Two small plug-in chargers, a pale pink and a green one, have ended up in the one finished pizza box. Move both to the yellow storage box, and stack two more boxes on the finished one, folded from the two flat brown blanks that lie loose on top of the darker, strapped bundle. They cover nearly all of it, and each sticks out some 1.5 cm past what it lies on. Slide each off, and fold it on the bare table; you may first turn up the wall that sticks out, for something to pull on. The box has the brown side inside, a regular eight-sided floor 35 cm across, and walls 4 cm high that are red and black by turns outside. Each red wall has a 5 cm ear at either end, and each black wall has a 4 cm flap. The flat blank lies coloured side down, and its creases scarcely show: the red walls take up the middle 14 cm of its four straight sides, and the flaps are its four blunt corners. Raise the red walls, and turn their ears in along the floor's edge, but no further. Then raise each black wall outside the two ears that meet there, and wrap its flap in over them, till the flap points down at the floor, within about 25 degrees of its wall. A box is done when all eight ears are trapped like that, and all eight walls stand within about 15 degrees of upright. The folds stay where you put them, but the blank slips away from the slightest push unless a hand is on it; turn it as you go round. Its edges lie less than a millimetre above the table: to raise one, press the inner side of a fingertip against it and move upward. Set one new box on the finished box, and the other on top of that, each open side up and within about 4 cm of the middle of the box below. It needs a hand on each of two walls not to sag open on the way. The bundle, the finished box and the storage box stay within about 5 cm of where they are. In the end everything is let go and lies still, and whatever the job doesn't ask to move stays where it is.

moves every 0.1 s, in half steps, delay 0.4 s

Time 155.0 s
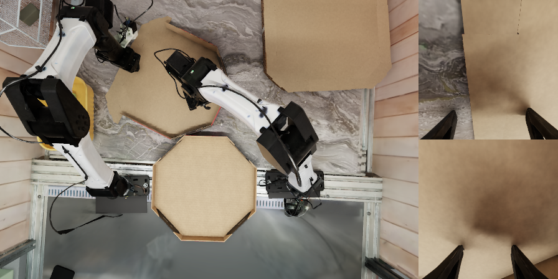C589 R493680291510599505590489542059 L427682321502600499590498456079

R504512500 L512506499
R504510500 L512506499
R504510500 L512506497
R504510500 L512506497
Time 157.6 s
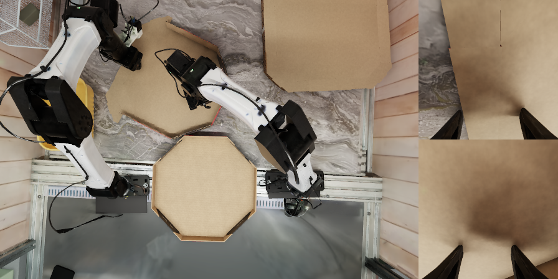C589 R493681291510599504590489542059 L430682323502600502588499452062

R496522500 L505510490498498508493
R496522500 L507508488501498512500
R496522500 L507506488505498522500
R496522500 L507502488510498532500
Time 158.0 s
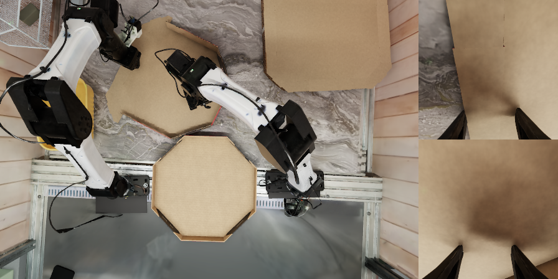C589 R493681291510599504590489542059 L429682323500600504588502453052

R496522500 L507500488512498537500
R496522500 L505500490514498541500
R496522500 L505506490503498520500
R496522500 L505510490494498496500
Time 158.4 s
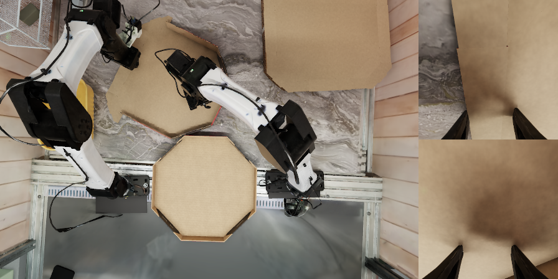C589 R493681291510599504590489542059 L429681323492599508588511453050

R496522500 L503516490483498473517
R496522500 L502520492476498459517
R496522500 L507518490474498457510
R496522500 L509516484474500461500
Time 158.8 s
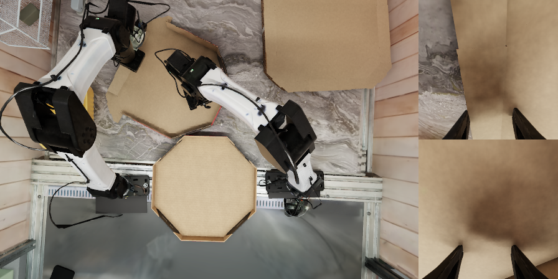C589 R493681291510599504590489542059 L430680323478596514585526454049

R496522500 L515510481481500475485
R496522500 L517506479485500487485
R496522500 L515490479488500491489
R496522500 L515478479488500491500
